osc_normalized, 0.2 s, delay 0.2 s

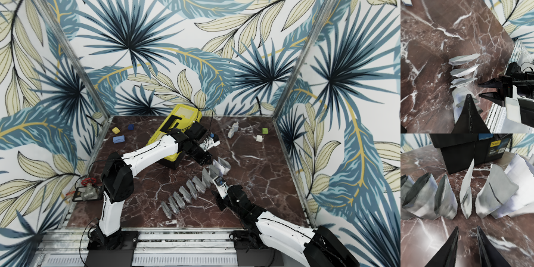R 200 -139 58, 66 52 -55, 62 -78 0, 32. L 297 -108 156, -3 -58 -81, -77 -51 39, 0. Camera -118 -58 894, 62 -1 -78, -1 -100 0

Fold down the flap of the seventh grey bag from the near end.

[0.022, 0.013, -0.018, 0.000, -0.007, -0.002, 0.29, -0.006, 0.005, -0.013, 0.000, 0.000, 0.000, 1.00]
